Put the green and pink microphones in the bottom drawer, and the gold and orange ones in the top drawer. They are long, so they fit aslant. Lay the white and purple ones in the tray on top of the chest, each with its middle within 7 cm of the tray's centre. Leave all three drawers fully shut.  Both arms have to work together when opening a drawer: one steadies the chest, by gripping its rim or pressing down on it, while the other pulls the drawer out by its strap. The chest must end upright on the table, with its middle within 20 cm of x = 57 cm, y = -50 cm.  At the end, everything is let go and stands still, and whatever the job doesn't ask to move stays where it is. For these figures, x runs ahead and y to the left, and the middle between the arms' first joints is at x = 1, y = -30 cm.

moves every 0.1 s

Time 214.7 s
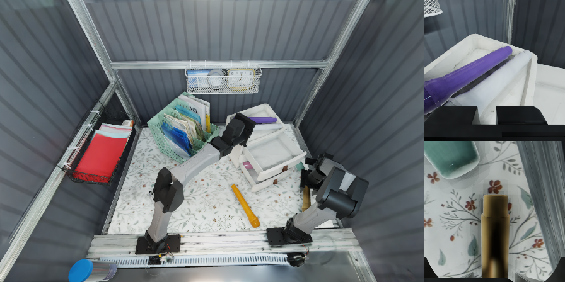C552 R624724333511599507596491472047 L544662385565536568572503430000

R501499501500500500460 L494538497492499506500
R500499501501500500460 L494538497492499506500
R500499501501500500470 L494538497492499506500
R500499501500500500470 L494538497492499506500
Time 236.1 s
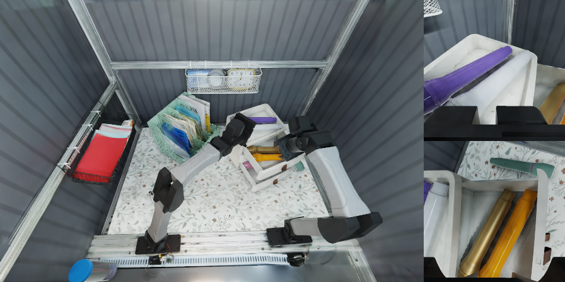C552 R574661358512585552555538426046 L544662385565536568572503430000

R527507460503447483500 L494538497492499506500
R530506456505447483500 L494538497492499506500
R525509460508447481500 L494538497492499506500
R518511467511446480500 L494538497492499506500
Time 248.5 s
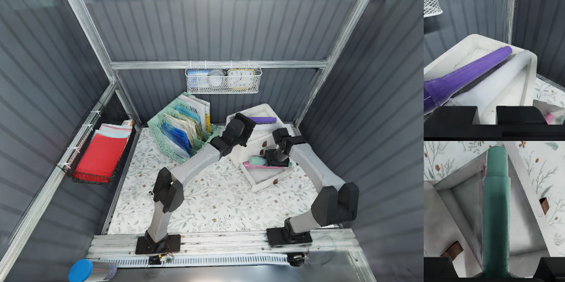C552 R566692363503597524504524403031 L544662385564536568572503430000

R498519503501499500490 L495538497492499506500
R498526502501498500490 L495538497492499506500
R499529500 L495538497492499506500
R502526499 L495538497492499506500
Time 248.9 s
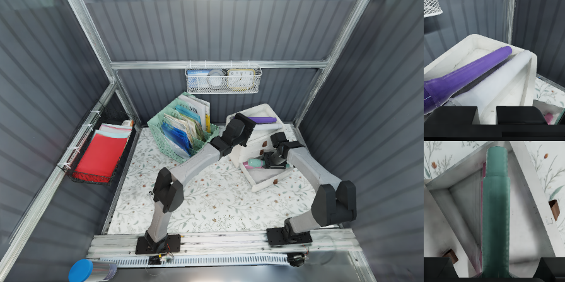C552 R565699364503596527504527404031 L544662385564536568572503430000

R503525498 L495538497492499506500
R505524498 L495538497492499506500
R506525498498499499490 L495538497492499506500
R506525498497499497490 L495538497492499506500
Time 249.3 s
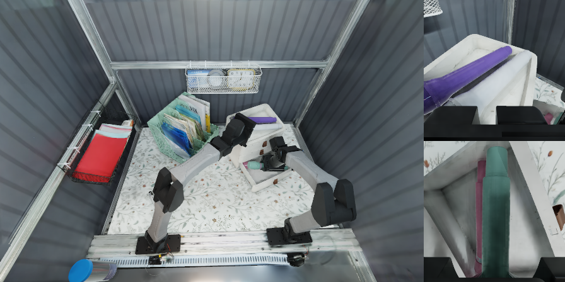C552 R566705364503596529505529404031 L544662385564536568572503430000

R505525497497499496490 L495538497492499506500
R504525498497499492490 L495538497492499506500
R503527498497500490490 L495538497492499506500
R501527498497499488490 L495538497492499506500
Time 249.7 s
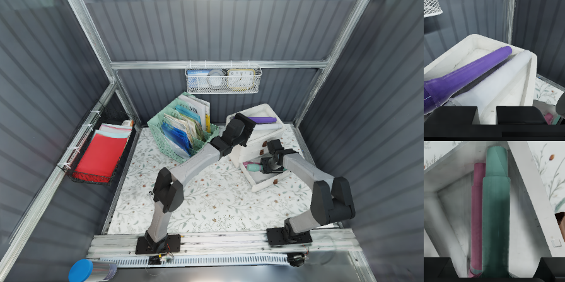C552 R566710364509595530508529405031 L544662385564536568572503430000

R502527498497500487490 L495538497492499506500
R502528497497501486490 L495538497492499506500
R501528496497501487490 L495538497492499506500
R501522495496501491490 L495538497492499506500
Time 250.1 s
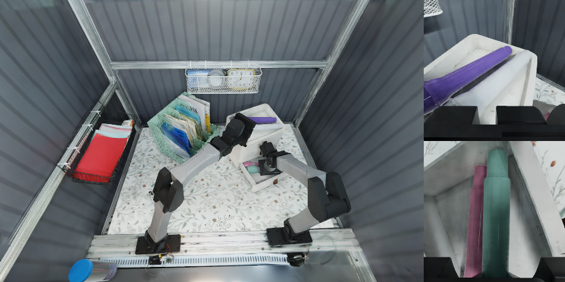C552 R567716364522593531511529405031 L544662385564536568572503430000

R500516495496500495490 L495538497492499506500
R499512496496500498490 L495538497492499506500
R499511496496499499490 L495538497492499506500
R499511496496499499514 L495538497492499506500
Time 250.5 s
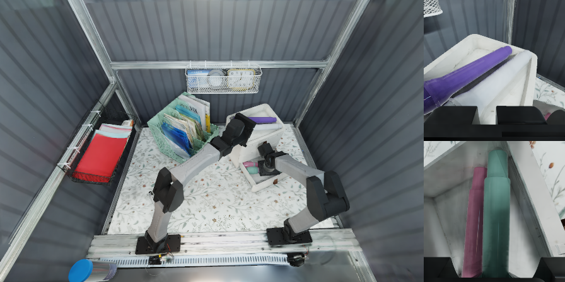C552 R567717364524592531511529405031 L544662385564536568572503430000

R499511496496499499509 L495538497492499506500
R499509497497499500508 L495538497492499506500
R500505498 L495537497492499506500
R500502499 L495538497492499506500
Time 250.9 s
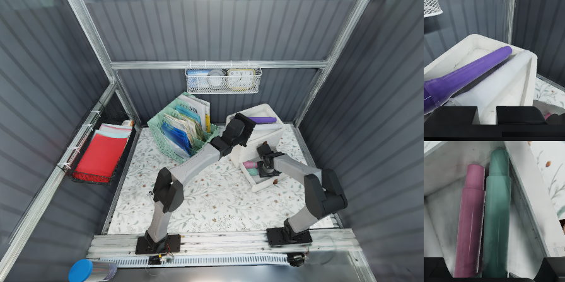C552 R567719363525593529512526404038 L544662385564536568572503430000

L495538497492499506500
L495538497492499506500
L495538497492499506500
L495538497492499506500
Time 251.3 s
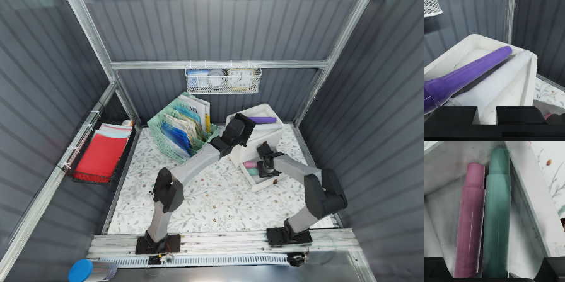C552 R566719363524593529512526404038 L544662385564536568572503430000

L495538497492499506500
L495538497492499506500
L495538497492499506500
L495538497492499506500
L495538497492499506500
L495538497492499506500
L495538497492499506500
R499494502 L495538497492499506500
R499488504 L495538497492499506500
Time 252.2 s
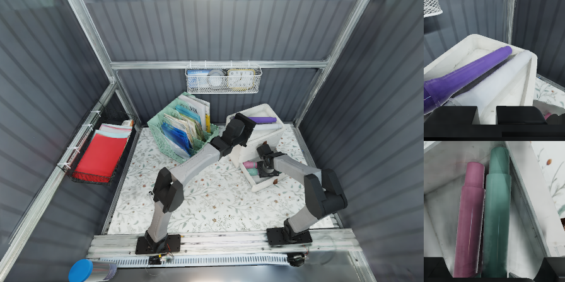C552 R566719362524593528513525404038 L544662385564536568572503430000

R499474503 L495538497492499506500
R498458505 L495538497492499506500
R497437508505500501500 L495538497492499506500
R497421509508499502500 L495538497492499506500
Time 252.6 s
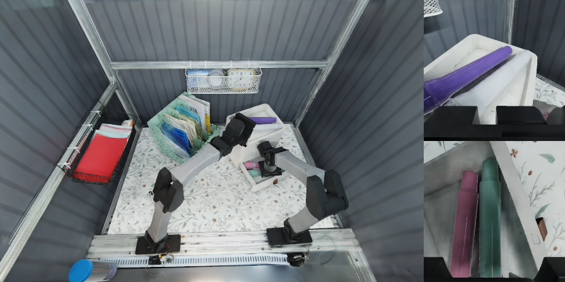C552 R567711359527594520513517402038 L544662385564536568572503430000

R506429505510485501507 L495538497492499506500
R516447498511470500507 L495538497492499506500
R525473484506458496500 L495538497492499506500
R528490476504451494500 L495538497492499506500
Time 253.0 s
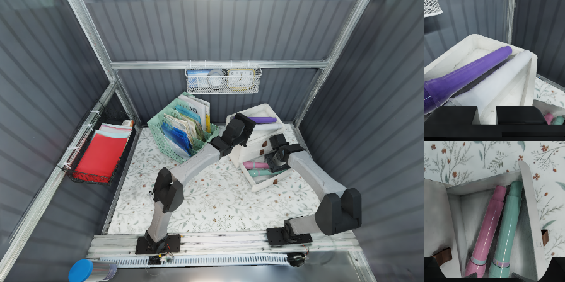C552 R573696359519592536536527411046 L544662385564536568572503430000

R527505467501447491500 L495538497492499506500
R525510464502445490500 L495538497492499506500
R524515461505445489500 L495538497492499506500
R524518460508444488500 L495538497492499506500
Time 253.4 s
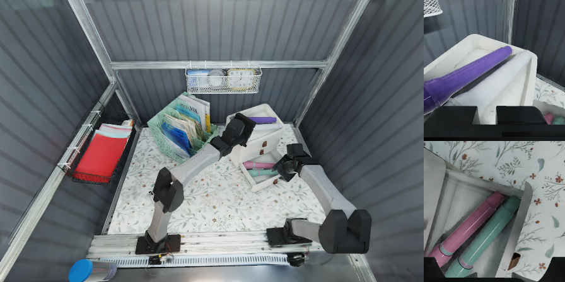C552 R582702348507590544575524439046 L544662385564536568572503430000

R519519465511445487500 L495538497492499506500
R514517472514445486500 L495538497492499506500
R507513482517447485500 L495538497492499506500
R503510488519448484500 L495538497492499506500
